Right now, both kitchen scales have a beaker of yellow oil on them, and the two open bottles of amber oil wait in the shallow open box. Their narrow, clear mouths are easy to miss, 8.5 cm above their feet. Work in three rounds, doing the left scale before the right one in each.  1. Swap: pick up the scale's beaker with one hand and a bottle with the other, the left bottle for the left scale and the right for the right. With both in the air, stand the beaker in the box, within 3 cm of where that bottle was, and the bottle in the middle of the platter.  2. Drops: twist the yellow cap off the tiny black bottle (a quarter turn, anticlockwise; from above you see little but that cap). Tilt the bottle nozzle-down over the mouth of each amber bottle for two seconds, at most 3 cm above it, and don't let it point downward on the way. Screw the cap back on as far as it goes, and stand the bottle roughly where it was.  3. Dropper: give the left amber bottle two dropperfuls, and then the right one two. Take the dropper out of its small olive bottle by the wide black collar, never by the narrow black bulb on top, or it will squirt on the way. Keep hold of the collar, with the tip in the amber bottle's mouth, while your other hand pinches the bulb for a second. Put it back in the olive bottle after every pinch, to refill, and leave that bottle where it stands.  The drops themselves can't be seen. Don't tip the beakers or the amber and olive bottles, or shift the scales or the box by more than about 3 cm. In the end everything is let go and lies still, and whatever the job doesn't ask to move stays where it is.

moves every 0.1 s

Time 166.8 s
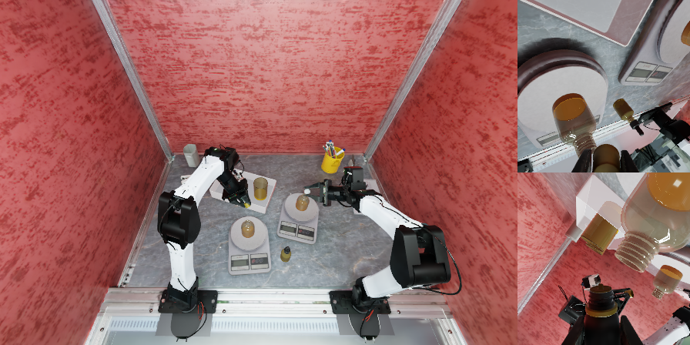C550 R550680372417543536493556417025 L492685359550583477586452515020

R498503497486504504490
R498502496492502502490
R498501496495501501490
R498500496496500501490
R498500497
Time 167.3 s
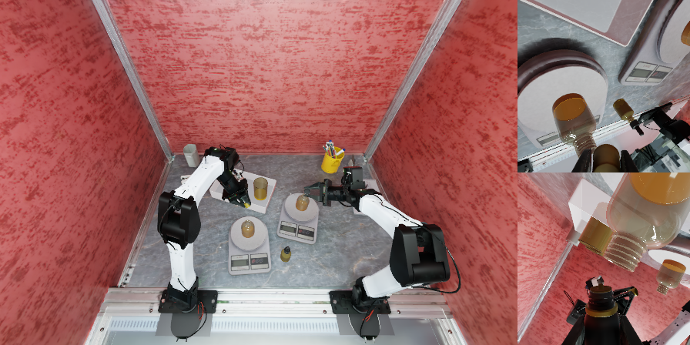C550 R550681372417544534490548413025 L492685359550583477586452515020

R498500497
R498499498
R498499498
hold
hold
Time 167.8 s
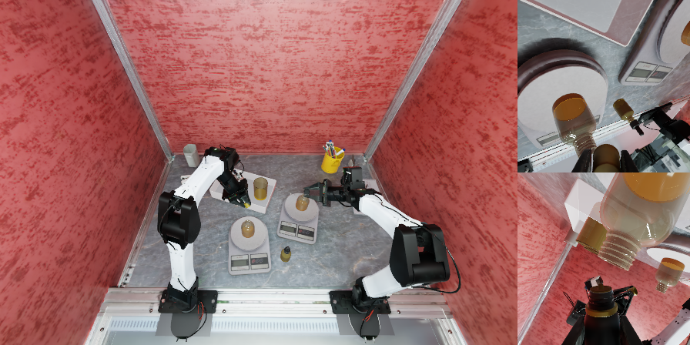C550 R550681372417544533490547412025 L492685359550583477586452515020

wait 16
R500499498508497497490
R499498496516494495490
R499498494522492493490
R500498492526490492490
R502502492526490492490
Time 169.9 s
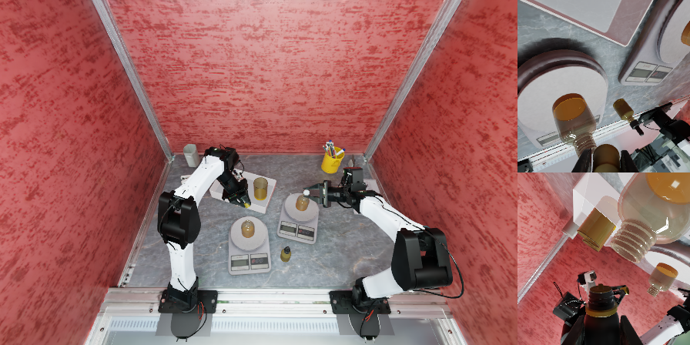C550 R549680370416542535499562422025 L492685359550583477586452515020

R503504494527490491490
R503506494527490491490
R503506494528490491490
R504506495529489491490
R504507496529489491490
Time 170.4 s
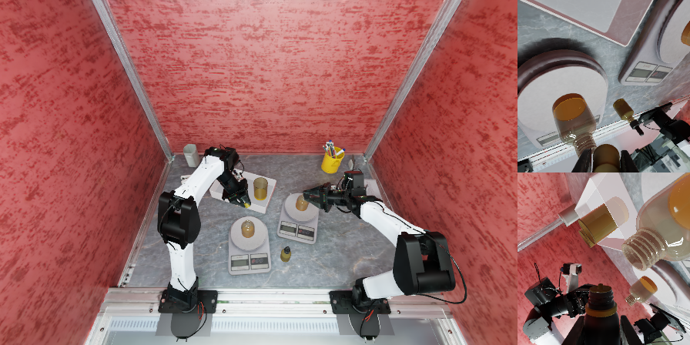C550 R549681368416540536515582444025 L492685359550583477586452515020

R504507497530489491490
R505507497530490491490
R506507497530490491490
R506506498530490491490
R506505499530490491490
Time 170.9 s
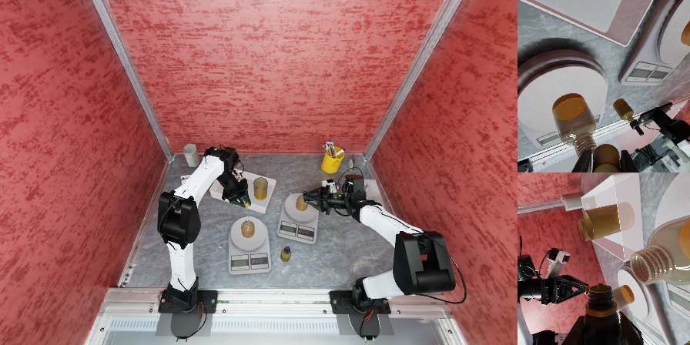C550 R549684367414537536529592475025 L492685359550583477586452515020

R506506499530490491490
R507508500529489491490
R507510500529489491490
R507511501528489491490
R506513500527490491490
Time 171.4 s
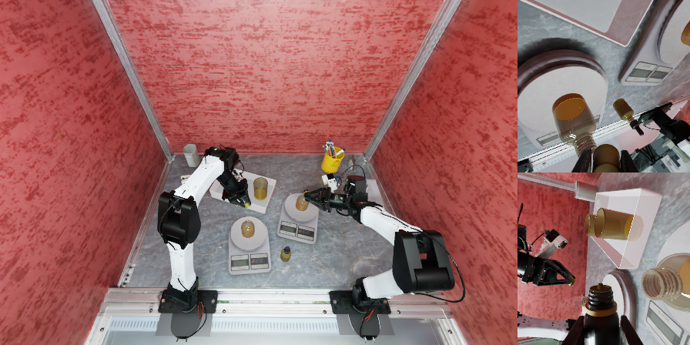C550 R551683368413533537539591512025 L492685359550583477586452515020

R506509500525490491490 L506499499501500500490
R505504500524491492490 L511499499501501499490
R494505496524492491490 L516498499502502499490
R483506493524492491490 L519497498502502499490
R472512490524494490490 L520496498502503498490
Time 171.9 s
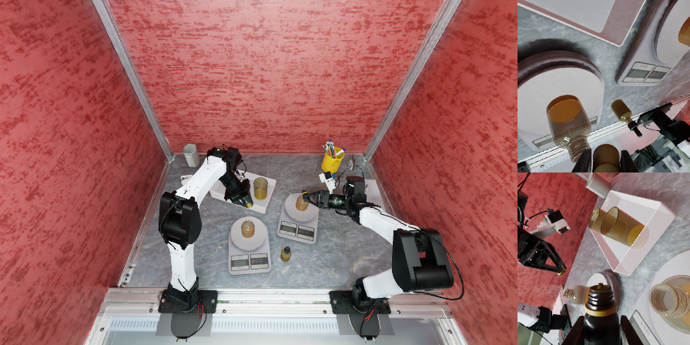C550 R548684366411531534543580541025 L495685359550583477586452514020

R465515488523497489490 L519496500502502498490
R471513492522501490490 L516496501502501498490
R473510495523503491490 L517495501502501497490
R474510496524504491490 L519495500502502497490
R477509496522504492490 L519494501502502497490
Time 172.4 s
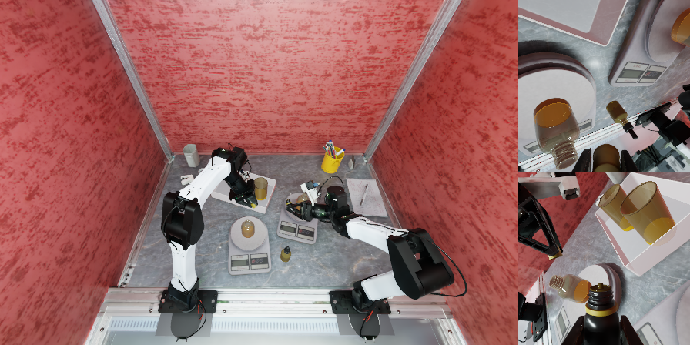C550 R532690358411533533546564561025 L500685359550584478586451511020

R477509493523505492490 L522494500502502497490
R480508494523505492490 L522494500502502496490
R481508492522505493490 L522494499501502496490
R485506496520506494490 L521495499501502496490
R490505499518507495490 L519495499501502497490
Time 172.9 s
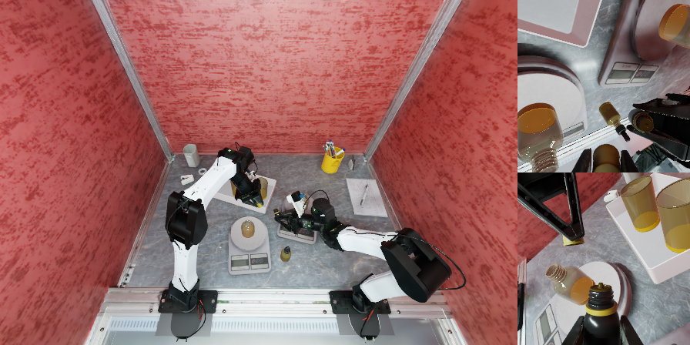C550 R521693351413532537548546575025 L505684359551583478586449509020

R493505501515506495490 L517495499501502497490
R496506502512506496490 L516495499501502497490
R499508503510506496490 L513496499501501497490
R500509503508506496490 L513497498501501497490
R500510502506505496490 L514499497501501497490
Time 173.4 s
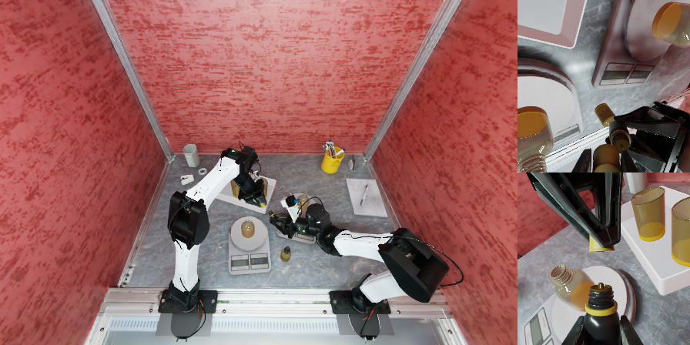C550 R516693349414530540549535580025 L508684359552583478585448507020

R500509503506505497490 L514500496501501497490
R502508504504505497490 L513502494
R504507506503505498490 L511504492
R505505507502505498490 L509501493
R505505506502505499490 L508497494
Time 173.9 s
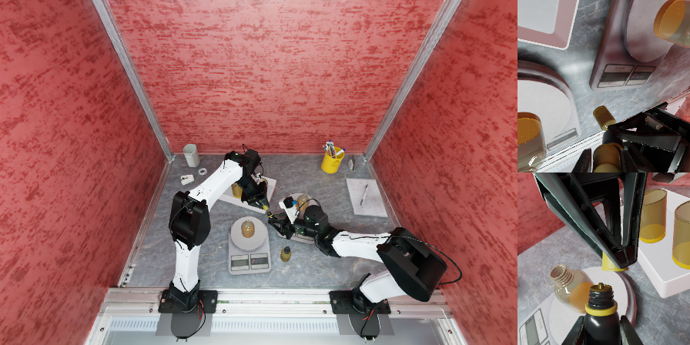C550 R515693349414531542550532580025 L511686358552583478585448507020

R505505506502504499490 L507494496501501497490
R505505505502504499490 L506494495
R504505505502504499490 L505494495
R504505505502504499490 L505494495
R504505504501503499490 L505494495
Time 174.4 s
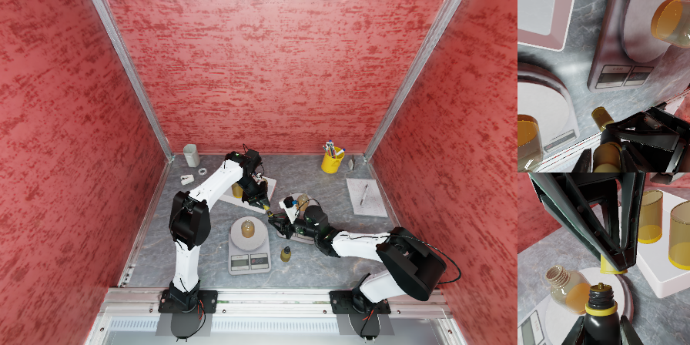C550 R515694349415531543552531580025 L511686358553582478585447507020

R503504503 L503494496
R502502502 L502494497
R502501501 L500496499
R502502500 L499498500
R501502499
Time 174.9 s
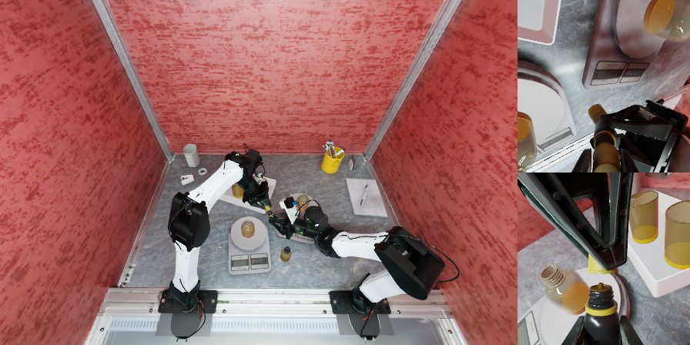C550 R516694350416530545553530579025 L512685356554581478584446506020

hold
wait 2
L500502499
L502504496501500502490
L503506495
L505506495
